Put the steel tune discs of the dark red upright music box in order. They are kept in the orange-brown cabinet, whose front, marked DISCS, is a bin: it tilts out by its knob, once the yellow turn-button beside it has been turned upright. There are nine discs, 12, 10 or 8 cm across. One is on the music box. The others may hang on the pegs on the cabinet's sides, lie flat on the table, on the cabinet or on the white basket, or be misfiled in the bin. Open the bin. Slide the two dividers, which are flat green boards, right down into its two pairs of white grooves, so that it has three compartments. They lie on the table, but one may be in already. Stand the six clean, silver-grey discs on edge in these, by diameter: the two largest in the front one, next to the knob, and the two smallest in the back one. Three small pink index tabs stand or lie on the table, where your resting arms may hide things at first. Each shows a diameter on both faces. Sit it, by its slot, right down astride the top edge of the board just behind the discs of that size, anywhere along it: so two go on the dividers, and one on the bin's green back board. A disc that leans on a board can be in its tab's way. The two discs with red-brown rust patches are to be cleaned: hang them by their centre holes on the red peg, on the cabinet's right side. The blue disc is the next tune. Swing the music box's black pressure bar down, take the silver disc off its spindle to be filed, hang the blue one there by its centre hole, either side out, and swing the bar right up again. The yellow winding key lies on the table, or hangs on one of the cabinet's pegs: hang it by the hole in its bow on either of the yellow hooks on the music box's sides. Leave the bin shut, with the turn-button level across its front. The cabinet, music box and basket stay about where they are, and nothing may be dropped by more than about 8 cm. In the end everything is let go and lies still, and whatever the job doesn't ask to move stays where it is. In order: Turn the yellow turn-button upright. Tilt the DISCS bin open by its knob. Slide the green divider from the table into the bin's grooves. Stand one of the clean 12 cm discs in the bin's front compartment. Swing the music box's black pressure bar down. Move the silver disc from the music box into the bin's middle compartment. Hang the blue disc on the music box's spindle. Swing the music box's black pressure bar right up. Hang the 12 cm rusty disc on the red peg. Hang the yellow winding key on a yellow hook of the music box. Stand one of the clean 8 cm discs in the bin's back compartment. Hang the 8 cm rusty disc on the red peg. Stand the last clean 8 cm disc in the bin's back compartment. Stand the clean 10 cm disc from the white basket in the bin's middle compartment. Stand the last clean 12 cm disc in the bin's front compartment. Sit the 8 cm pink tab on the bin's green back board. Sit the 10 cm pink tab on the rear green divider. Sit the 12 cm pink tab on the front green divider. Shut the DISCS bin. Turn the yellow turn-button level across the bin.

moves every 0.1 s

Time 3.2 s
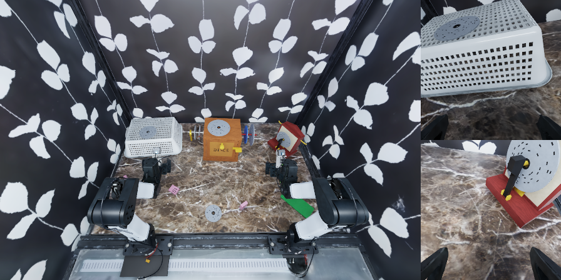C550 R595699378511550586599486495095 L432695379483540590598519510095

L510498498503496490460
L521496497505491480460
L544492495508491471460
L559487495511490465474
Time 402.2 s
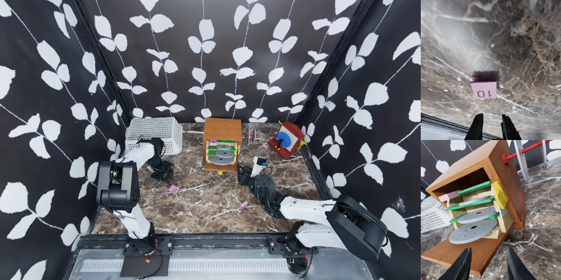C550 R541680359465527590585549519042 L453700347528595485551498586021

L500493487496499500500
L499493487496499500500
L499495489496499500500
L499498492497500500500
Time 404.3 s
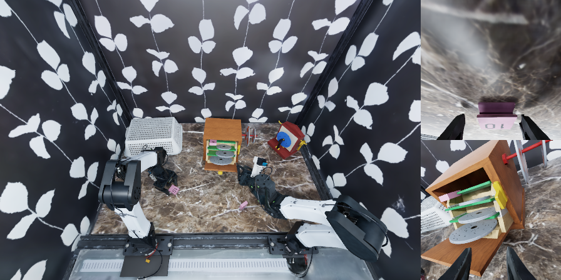C550 R541680359465527590585549519042 L454712343528595484549500587060

L504506503
L504506502
L504506502
L503505501
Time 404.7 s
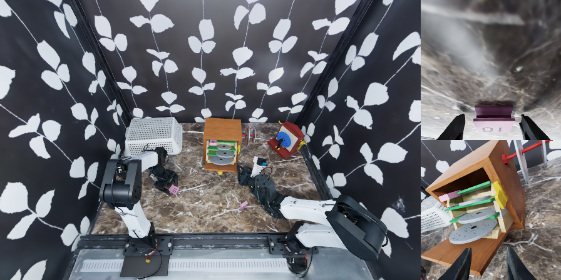C550 R541680359465527590585549519042 L454713343528595484549500587060

L502503501
hold
hold
hold
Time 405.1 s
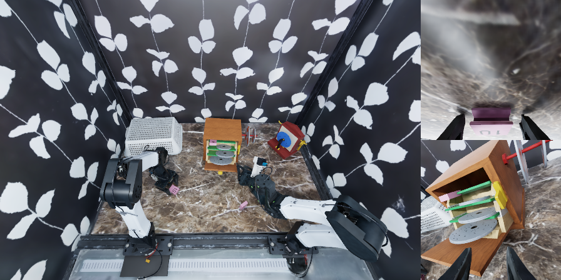C550 R541680359465527590585549519042 L455714343528595484549500587060

hold
R497501492498498505500 L501500499499501500460
R494502484496496509500 L501500498499501500460
R487499466494490517500 L501499497498501500460
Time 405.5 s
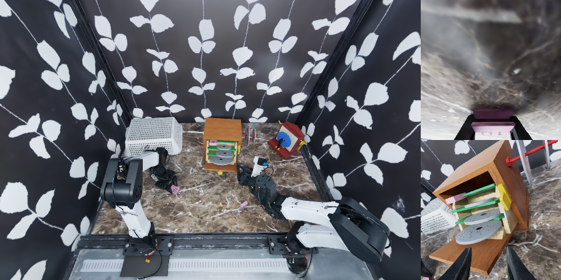C550 R539677357462524589582553521042 L455714343528594483549500587036

R483501451492485523500 L500499495498500500465
R469499441489477529500 L501491494497500500465
R457495439487472533500 L501484492496499500465
R444499451483469531500 L506469495498498498490
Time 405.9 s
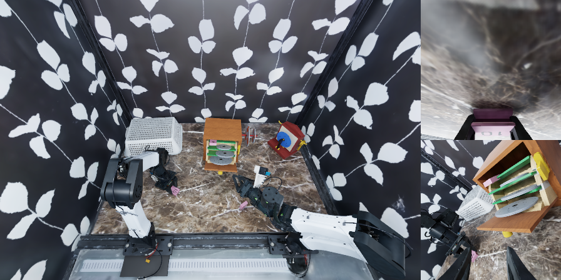C550 R529672340437515576557575533042 L455713341528594480549503587036

R437503462480469528500 L512455501502497496490
R438504481481474523500 L524443505508498494490
R438500493483477520500 L534438503510498492490
R451488500489482518500 L541439499510498490490
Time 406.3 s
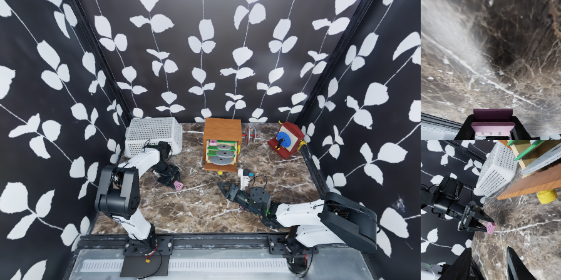C550 R510678335419516556536589527042 L463699343533594488549494587036

R462484502493486516500 L543440498510498489490
R479490499496491511500 L543441499510498489490
R490497499497495506500 L543440500511498489490
R497500498497497503500 L540443501511498489490
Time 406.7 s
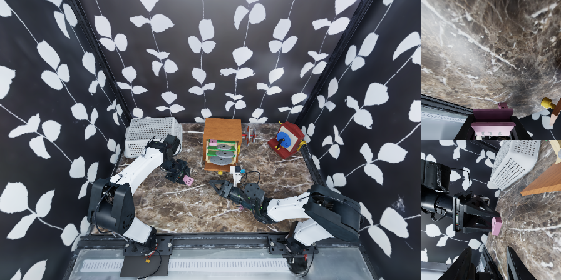C550 R503674335413510548525593526042 L477683342542591497550480585036

R499501499498498502500 L536447501511498489490
L527456501509498491490
L521464502508498493490
R500503501 L512473503506498495490
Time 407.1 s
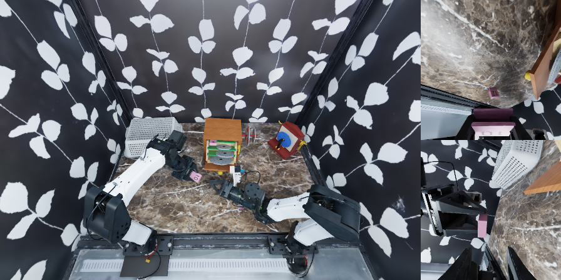C550 R503674335412508547523594526042 L486674341548588502548472583036

R500503501 L506480504505499496490
R500503500 L502483504505499497490
L502484504505499497490
L502484504505499497490
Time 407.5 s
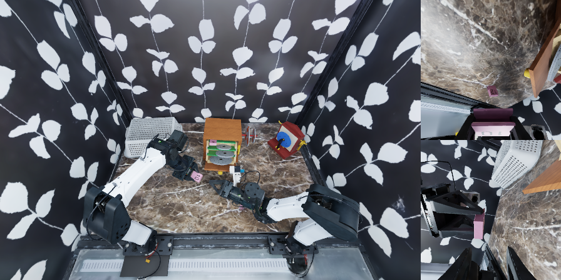C550 R502674335412509546523594525042 L486673341548588502547473584036

L502484505506500497490
L501486504505500497490
L501491503503500498490
L500497502
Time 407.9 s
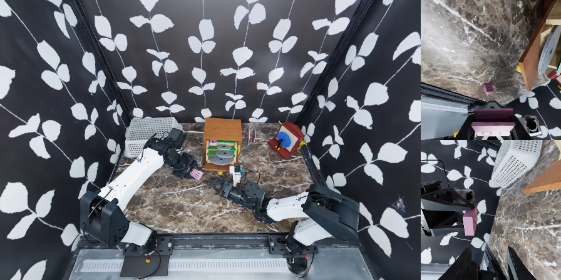C550 R502674335412509546523594525042 L487669342550586506546468583036

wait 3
R497499502499501499500
R494498503498502497500
R487487505499502499500
R482475506500502501500
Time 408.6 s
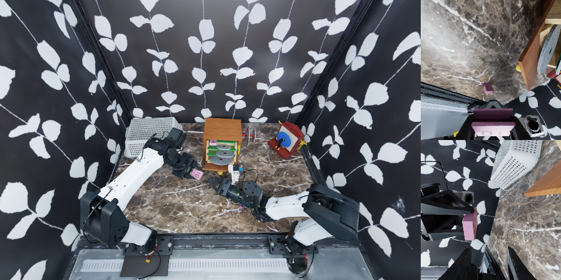C550 R500673336412510547523594524042 L487669342550586506546468583036

R479476507
R479482508
R481493509
R480504510498501498500
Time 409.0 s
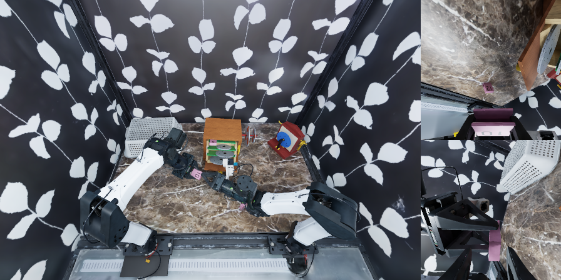C550 R493665339412506548520594526042 L487669342550586506546468583036

R483510508498500497500
R486507506498500498500
R491501503
R495499501
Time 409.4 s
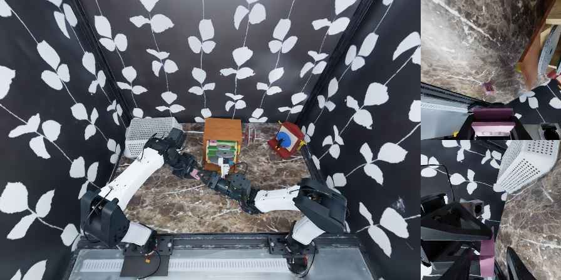C550 R490668341412508548522594525042 L487669342550586505546468583036

R497499499
R497501499
R497501499
R498501499
R498501499
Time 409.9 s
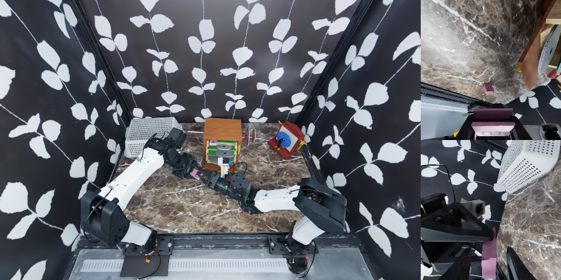C550 R489667341412508547522594525042 L487669342550586505547468582036

R498501499
hold
hold
hold
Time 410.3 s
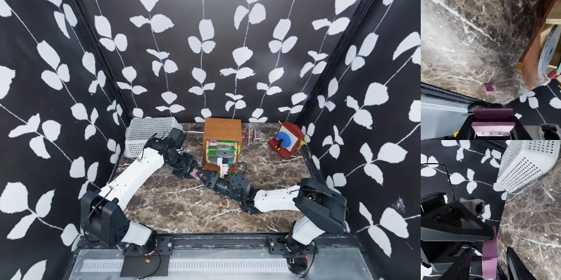C550 R489668341412508547522594524042 L487669342550586505547468582036

hold
R500500500500500500460
R500500500500500500460
R500500500500500500480
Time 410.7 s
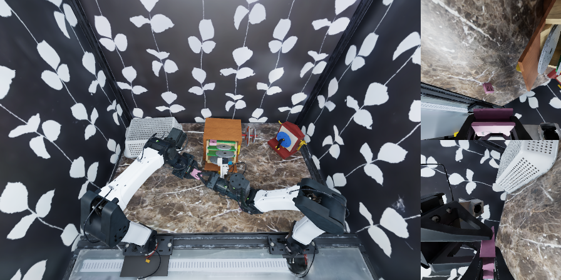C550 R489668341413509548523594524014 L487669342550586505547468582036

R500499500500500500488
R500499500500500500488
R500499500500500500488
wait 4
L499501497499501500525
L499502494498501501525
R500506498501499496490 L494493493499503501523
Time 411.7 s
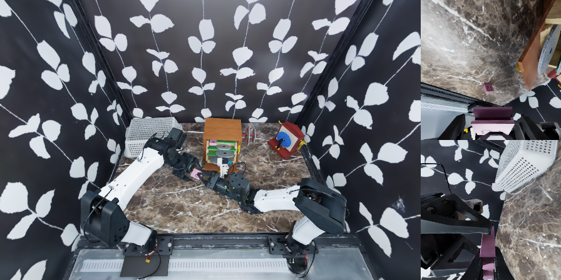C550 R489668341413510548524594524014 L487669342550586505547468582059

R500512496501498493490 L489485492499504500500
R503513499504495485490 L474479505502502500500
R505511502508493477490 L462478518504500499500
R510499510514492470490 L453497529502497500500
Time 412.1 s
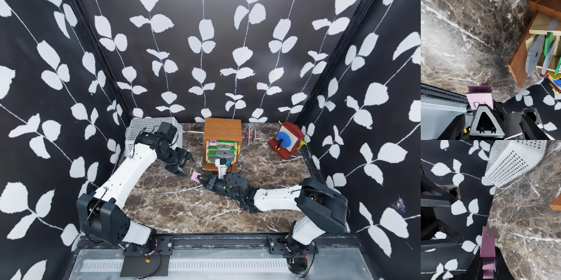C550 R489673341413522545536589526014 L478663347551585510544464582060

R514487516519490466490 L451517533499497501500
R517486519521490462490 L456529529496498501500
R518495517521489458490 L461528528497498501500
R520508513519488455490 L472518521499499500500
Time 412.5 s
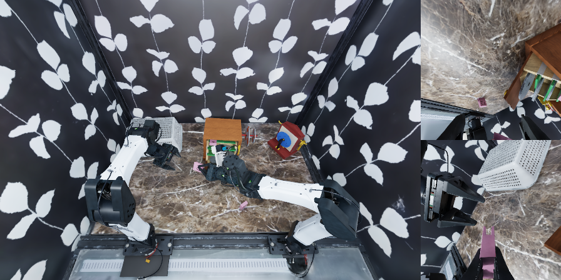C550 R491663349419538545558567547014 L463672358549587510538469587060

R522514512518488453490 L480510518
R523515514518489453490 L491502510
R522517516519490452490 L497499505
R522521518519491451490 L501498500
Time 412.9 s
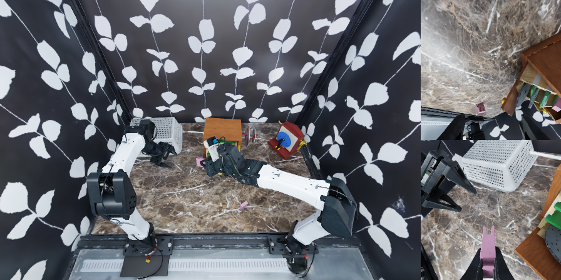C550 R494661354433558548571530564014 L459674362549586511538467586060

R523521518518492451490 L501498499
R524517519519492452490 L501498499
R522512518519491452490 L501498499
R520509517520491453490 L501498499
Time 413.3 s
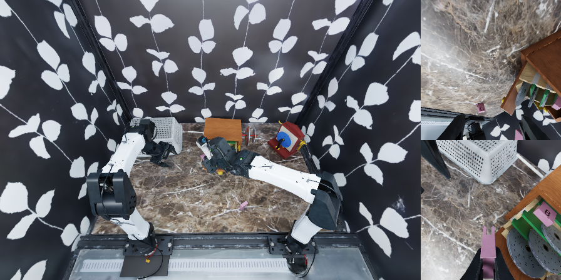C550 R498662360457571556570486571014 L459674362549586512539466586060

R519507518520491453490
R519508519520492454490 L501500498
R518508521521492454490 L500501498
R517512522520492455490
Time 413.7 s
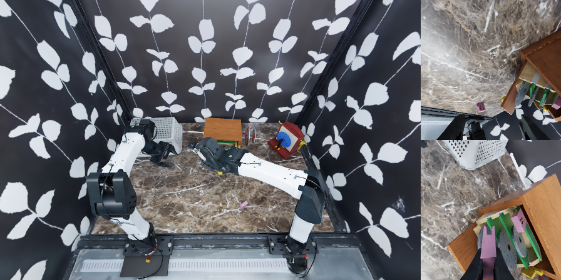C550 R500663366480571568549447569014 L459673362550586511539466586060

R516514523520493456490
R514517521518494460490
R512518520516495464490
R510516516513496472490
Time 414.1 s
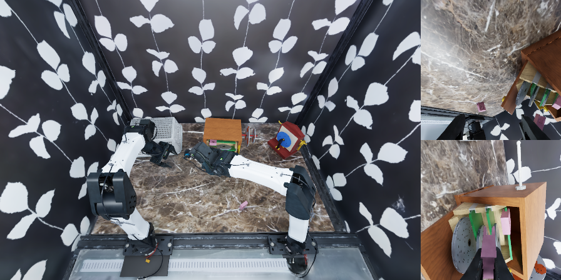C550 R503667371499562578520424561014 L459673362550586511539467586060

R509518512509497478490
R509517511506498485490
R507515512504500490490
R507514512502501494490
